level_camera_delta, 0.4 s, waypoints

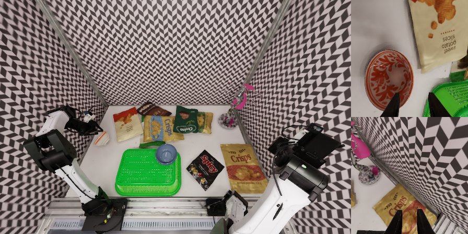R 428 447 216, 58 59 56, 70 0 -72, 18. L -504 668 433, 37 90 24, 89 -41 18, 38. Camera 793, -1 77 64, 100 1 0

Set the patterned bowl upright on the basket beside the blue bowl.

R500500500500500500499 L511532507500497494502
